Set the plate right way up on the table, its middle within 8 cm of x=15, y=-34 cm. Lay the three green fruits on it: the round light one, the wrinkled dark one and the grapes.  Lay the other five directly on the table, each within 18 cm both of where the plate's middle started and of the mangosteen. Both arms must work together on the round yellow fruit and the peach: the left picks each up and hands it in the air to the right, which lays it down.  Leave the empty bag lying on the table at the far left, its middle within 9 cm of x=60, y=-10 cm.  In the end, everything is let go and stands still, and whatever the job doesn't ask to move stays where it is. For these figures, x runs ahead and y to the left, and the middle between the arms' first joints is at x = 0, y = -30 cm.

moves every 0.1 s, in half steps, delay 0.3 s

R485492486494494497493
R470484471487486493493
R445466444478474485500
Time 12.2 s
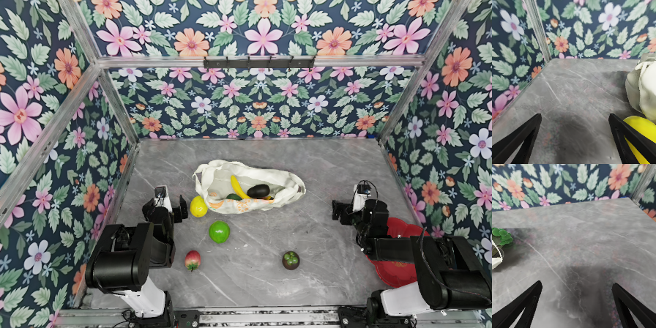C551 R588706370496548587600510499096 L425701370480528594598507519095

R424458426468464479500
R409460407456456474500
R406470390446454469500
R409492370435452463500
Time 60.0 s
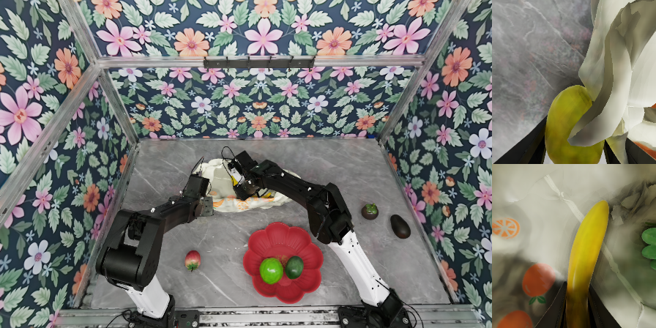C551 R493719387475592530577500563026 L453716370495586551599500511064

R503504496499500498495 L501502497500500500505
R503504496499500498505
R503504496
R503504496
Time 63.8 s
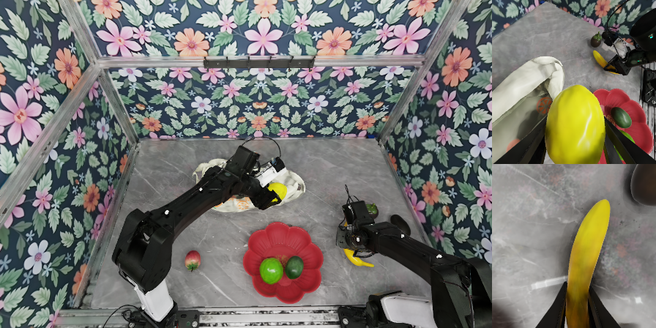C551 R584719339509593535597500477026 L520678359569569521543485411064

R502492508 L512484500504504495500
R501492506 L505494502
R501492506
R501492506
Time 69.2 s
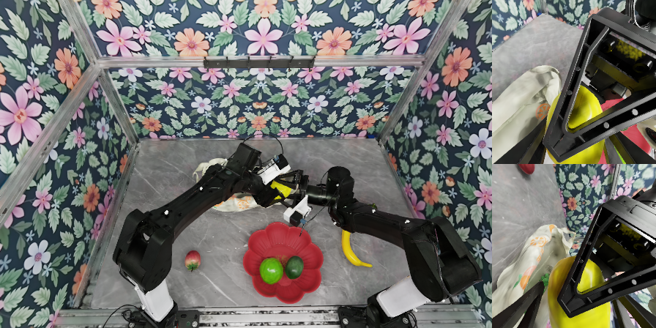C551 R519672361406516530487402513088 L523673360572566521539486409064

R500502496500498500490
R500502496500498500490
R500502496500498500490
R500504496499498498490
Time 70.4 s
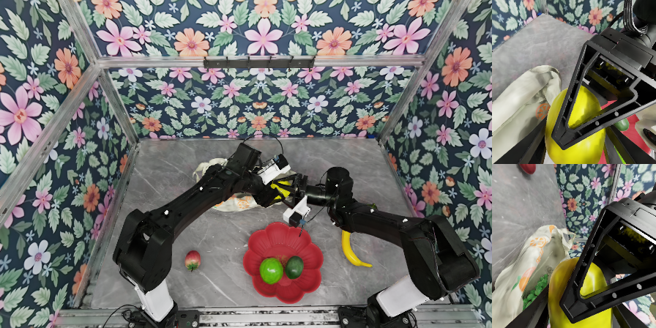C551 R519672361406515529487401511061 L523673360572566521539486409064

hold
L499500498500500500520
L499500498500500500520
L500500500500500500513
R503502505
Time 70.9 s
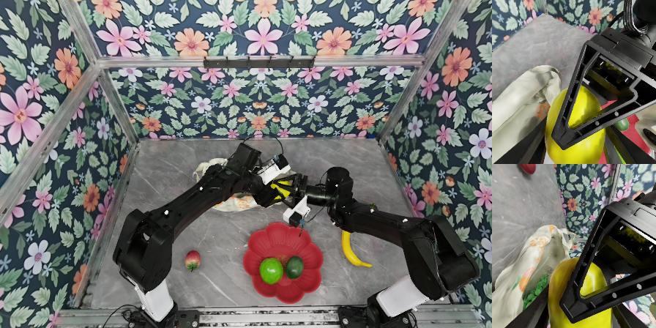C551 R519672361405515529487401511061 L523673360572566521539486409067

R526500501501506497500 L483482494
R547496494501506497500 L465466490
R587496483489516501500 L428454470498496501500
R614496475478524506500 L392442451497490504500
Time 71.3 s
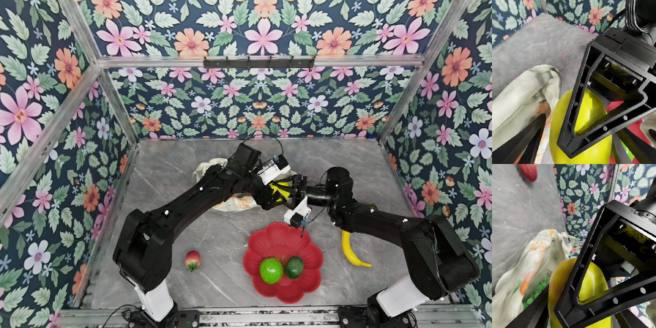C551 R518672359405515526488401511061 L523674360572566520539486409083

R620514469458534510500 L362472433497476511500
R610526475442542515500 L360512414495468516500
R601538480429548517500 L366554401489464522500
R601546484421554519500 L369570406489458525500
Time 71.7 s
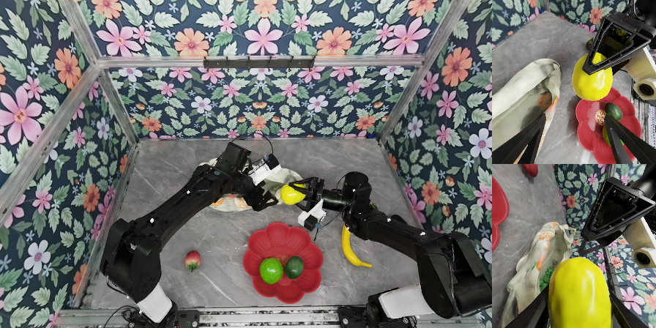C551 R533671357408515535491402517061 L512669356571567523543485411083

R606550489419560518500 L368570416489452525500
R610556488415562520500 L363570419489448525500
R611564486412562520500 L361568420489448525500
R612572483411562521500 L359572416487448526500
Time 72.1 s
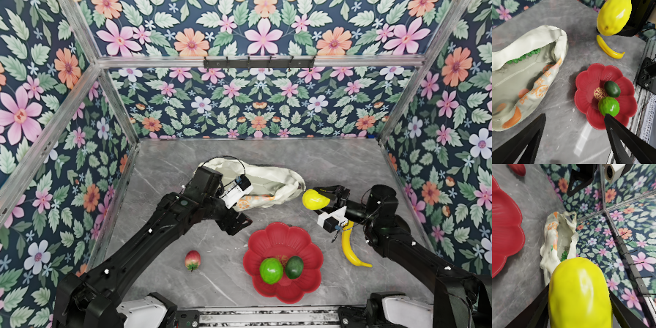C551 R550673354417519552507411544061 L492675339560573531558487419083

R609572478411562521500 L359576412485448527500
R608560476413560521500 L358580408483448528500
R608550476417560519500 L375594421482452526500
R606550472418558521500 L393606436481458524500
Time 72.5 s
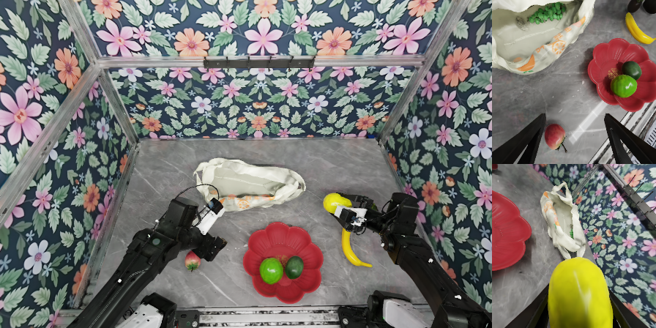C551 R568680352433533566533434567061 L471685326544579543577492436083

R603560467416558522500 L437602469482474517500
R602564461414558523500 L471588498486488512500
R586588461424550520500 L494546510495498507500
R571612462433544515500 L498516517
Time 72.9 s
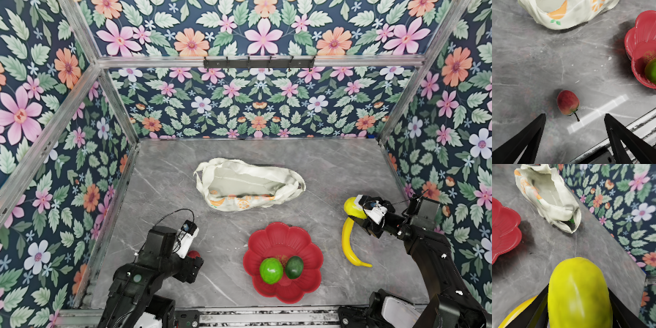C551 R586685351450552569562465571061 L453698316525584548590498457083

R539622467453526510500 L499496514506500503500
R519618473471514505500 L498496508
R509594483486506499500 L497500504
R509570495494504494500 L497500502
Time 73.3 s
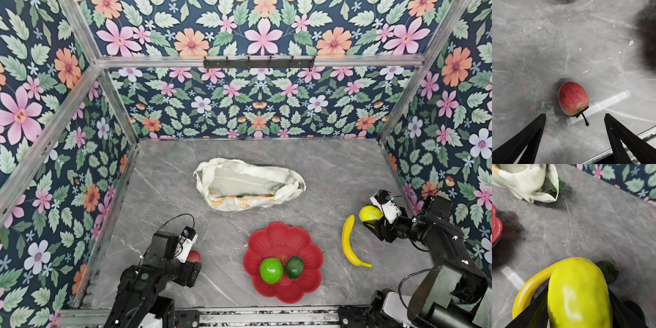C551 R600698348460570560581496559061 L451707315520587544592499460083

R512538505501502493500
R509520504501502493500
R507510501
R503510494
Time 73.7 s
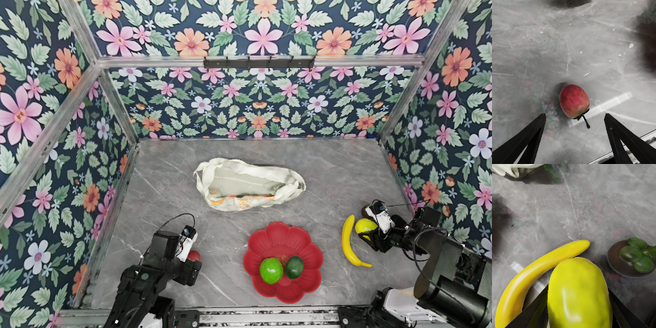C551 R601713345460574555583503556061 L451706316520587546592500460083

R501510490493500499522
R500512488493500499522
R499510489493498499514
R497510490494498501500
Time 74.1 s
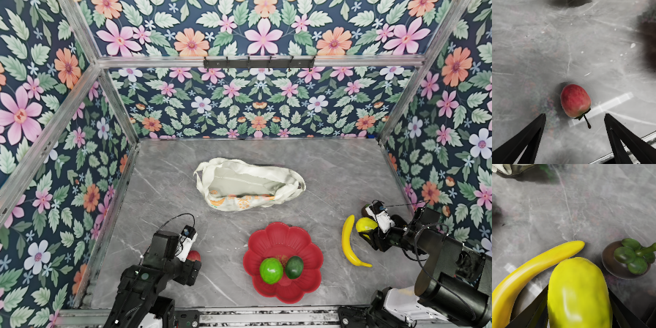C551 R602713347463573557584500555065 L451706316519587546592501460083

R497508490494498501500
R496504493
hold
hold
